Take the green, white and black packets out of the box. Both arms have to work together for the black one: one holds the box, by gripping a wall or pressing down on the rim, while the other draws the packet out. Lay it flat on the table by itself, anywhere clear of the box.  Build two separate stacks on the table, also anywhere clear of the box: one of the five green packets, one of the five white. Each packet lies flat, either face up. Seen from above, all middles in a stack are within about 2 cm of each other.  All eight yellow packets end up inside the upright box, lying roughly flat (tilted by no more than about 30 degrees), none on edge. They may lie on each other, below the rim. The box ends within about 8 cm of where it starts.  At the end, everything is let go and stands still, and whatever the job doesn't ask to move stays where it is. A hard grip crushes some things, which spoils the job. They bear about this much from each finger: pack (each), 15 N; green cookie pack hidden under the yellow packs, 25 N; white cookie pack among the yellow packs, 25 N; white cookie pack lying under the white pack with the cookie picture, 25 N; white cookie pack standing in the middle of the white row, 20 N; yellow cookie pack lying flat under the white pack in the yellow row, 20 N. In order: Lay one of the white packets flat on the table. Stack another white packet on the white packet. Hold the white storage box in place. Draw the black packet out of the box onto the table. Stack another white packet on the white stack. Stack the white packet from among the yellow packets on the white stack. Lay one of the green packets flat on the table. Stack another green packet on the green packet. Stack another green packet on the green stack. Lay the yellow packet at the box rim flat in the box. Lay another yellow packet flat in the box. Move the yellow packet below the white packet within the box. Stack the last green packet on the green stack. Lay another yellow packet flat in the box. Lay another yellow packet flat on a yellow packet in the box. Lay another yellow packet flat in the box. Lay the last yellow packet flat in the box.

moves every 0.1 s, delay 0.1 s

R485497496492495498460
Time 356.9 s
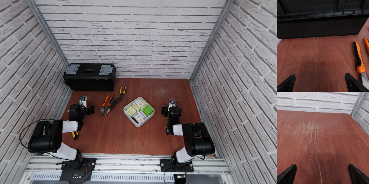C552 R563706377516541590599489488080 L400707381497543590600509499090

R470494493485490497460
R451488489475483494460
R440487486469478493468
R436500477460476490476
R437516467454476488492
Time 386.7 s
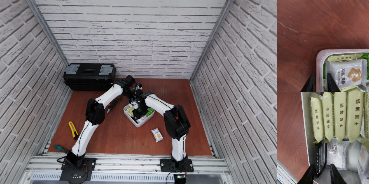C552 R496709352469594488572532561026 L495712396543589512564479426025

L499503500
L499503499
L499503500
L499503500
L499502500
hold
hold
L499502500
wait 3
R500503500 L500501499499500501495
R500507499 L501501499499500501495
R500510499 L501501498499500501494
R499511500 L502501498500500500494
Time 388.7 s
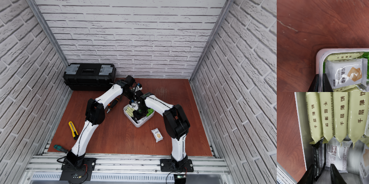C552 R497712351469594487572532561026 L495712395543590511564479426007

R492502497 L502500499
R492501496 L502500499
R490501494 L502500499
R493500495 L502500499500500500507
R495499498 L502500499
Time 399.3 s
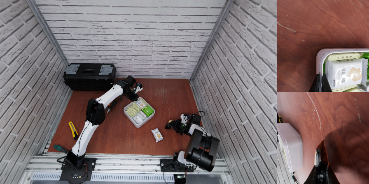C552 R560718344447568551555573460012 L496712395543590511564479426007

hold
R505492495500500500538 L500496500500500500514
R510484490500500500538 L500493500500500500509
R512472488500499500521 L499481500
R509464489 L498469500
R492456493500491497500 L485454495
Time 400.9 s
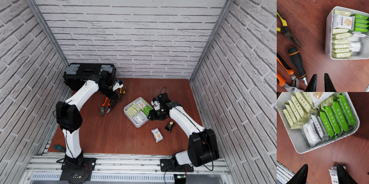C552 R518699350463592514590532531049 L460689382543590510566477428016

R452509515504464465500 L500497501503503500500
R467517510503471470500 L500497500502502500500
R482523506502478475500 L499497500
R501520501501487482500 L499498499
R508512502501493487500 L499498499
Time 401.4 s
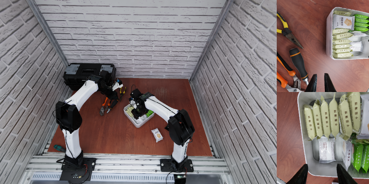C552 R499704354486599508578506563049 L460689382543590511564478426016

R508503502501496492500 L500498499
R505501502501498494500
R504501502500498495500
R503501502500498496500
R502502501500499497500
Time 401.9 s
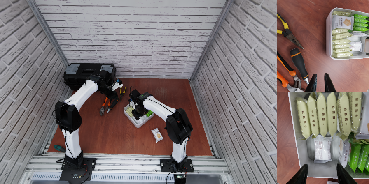C552 R501704355491599510576501564049 L460688382543589511564479426016

R502504499
R501503499
R500502499
hold
hold
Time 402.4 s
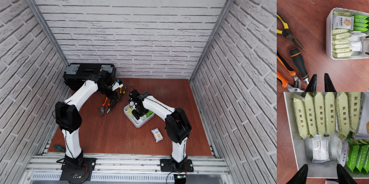C552 R501705355493599509576500565049 L460688382543589511564479426016

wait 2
R498510499497501504500
R497521497493502508500
R498536497494502507500
R499548497495502505500
R497543501498501504500
R494532506500501505500
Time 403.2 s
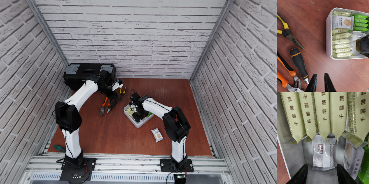C552 R502718352491600502577506564049 L460688382543589511564479426016

R493515509502501505500
R495506507502501505500
R498503504501501503500
R500503502
R501504500
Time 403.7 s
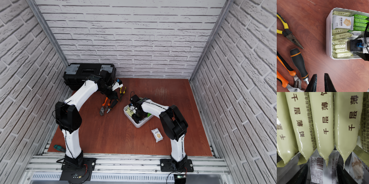C552 R500721354488599505576506564049 L460688382543589511564479426016

R501504500
R501504500
R501502500
hold
hold
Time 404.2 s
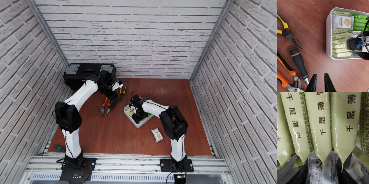C552 R500721354487599504577507564049 L460688382543589511564478426016

R500501499499500500495
R500501499499500500495
R501501499500500500495
R501500500500500500495
R501500500500500500495
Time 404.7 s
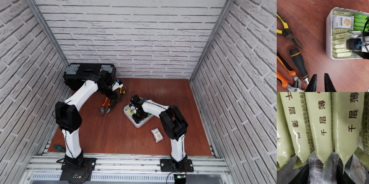C552 R500722354487599504577508564043 L460688382543589511564478426016

R500499500500500500495
hold
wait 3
R500488499
R500478499
R500449500
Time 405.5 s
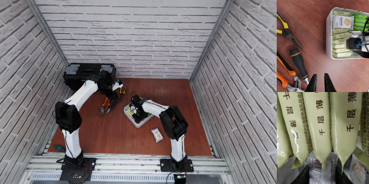C552 R501721354487599503577508563040 L460688382543589511564478426016

R498421502
R513414490503503500500
R532421472503506499500
R557453450500510495500
R570480443499514493500
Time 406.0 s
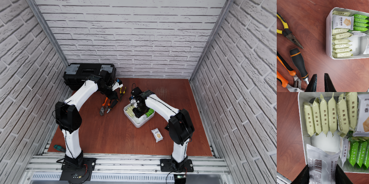C552 R505695350484598507578508562040 L460688382543589511564478426016

R574503442500516492500
R571511447502516492500
R555520462504514495500
R541527475506512496500
R522525491505508498500
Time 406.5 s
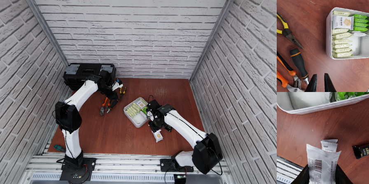C552 R531702326495600505588502548040 L460688382543589511564478426016

R508518503506505499500
R500509512507503501500
R498508512507502501500
R500509509505502500500
R500510507504502500500
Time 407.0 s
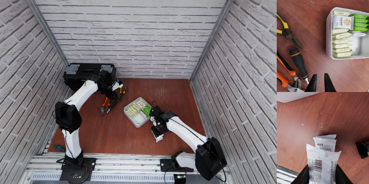C552 R533709325495600507589501546040 L460688382543589511564478426016

R500506507504502500500
R501503507504502500500
R501499507504502500500
R501499506503502499500
R501499505503502499500
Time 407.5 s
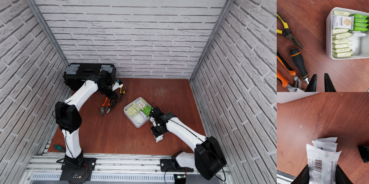C552 R533711326494599509589501546040 L460688382543589511564478426016

R502499504503502499500
R501498504
R501499502
R501498501
R500498501
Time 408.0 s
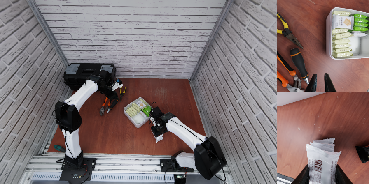C552 R533711327496599510590499544040 L460688382543589511564478426016

hold
hold
R500492500500500500510
R500486500500500500510
R500477500500500500507
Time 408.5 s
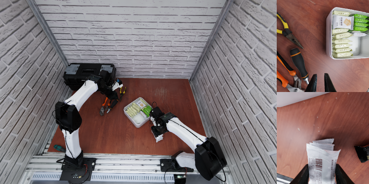C552 R533710327496599511590499544048 L460688382543589511564478426016

R499469501
R492464512499497500500
R485463522498495499500
R474476539497491499500
R467491549496488498500
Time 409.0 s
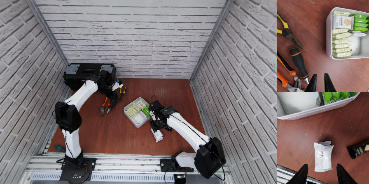C552 R528696336494599514589499546049 L460688382543589511564478426016

R463505555496485498500
R461509558497484499500
R462512555499484500500
R464515551499485501500
R476523532499489501500
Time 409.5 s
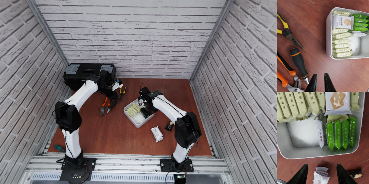C552 R514700359495599511581497559049 L460688382543589511564478426016

R486530516499492502500
R494523503498495502500
R496515501498496502500
R495508502499497502500
R496508502498497501500
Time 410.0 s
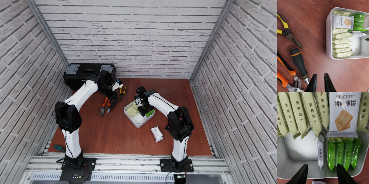C552 R511706363494599511578497562049 L460688382543589511564478426016

R497508500497498501500
R498508499497498501500
R498507499498498501500
R499503500
hold
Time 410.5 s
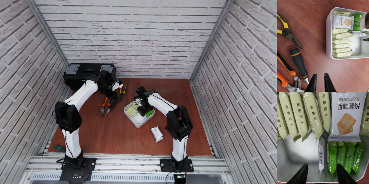C552 R511707363493599510577499564049 L460688382543589511564478426016

hold
R500502499
hold
hold
hold
hold
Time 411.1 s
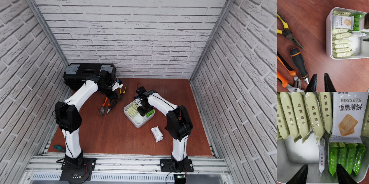C552 R511708363493599509577499564049 L460688382543589511564478426016

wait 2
R500501500500500500460
R500502500500500500460
R500503500500500500475
R500504501
R500507501
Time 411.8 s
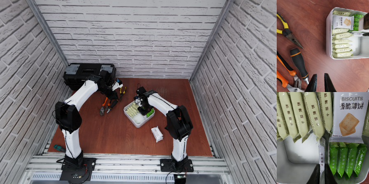C552 R511709363493599509577499564003 L460688382543589511564478426016

R500510501
R500511500
R499511501
R499507502
R498503503
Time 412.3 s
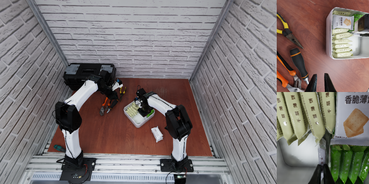C552 R511713362493599509577500564003 L460688382543589511564478426016

R498502502
R499502502
R499502501
R499502501
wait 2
R493500495
R486499489
R481496485
R476494480
R481494483
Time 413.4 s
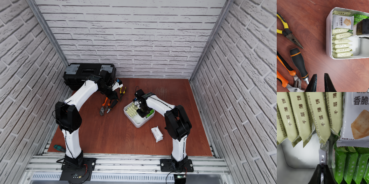C552 R505713359494599509575499566003 L460688382543589511564478426016

R490494489
R498493496
R501493498
R505489502
R509485505
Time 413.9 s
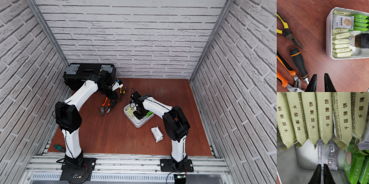C552 R503713357493599509576499565003 L460688382543589511564478426016

R508485505
R506485504
R501486502
R500487501
R500486501
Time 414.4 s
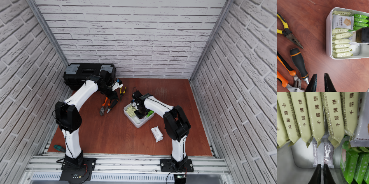C552 R505713358494599508577499564003 L460688382543589511564478426016

R500486501
R500488501
R500489501
R500492501
R500496501
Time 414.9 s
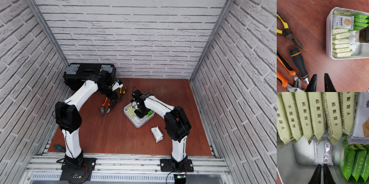C552 R505710358493599509577499564003 L460688382543589511564478426016

hold
hold
hold
R500501500499500500540
R500501500499500500540
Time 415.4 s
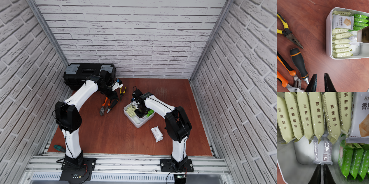C552 R505709358493599509577499564020 L460688382543589511564478426016

R500501500500500500530
R499501500500500499508
hold
hold
hold
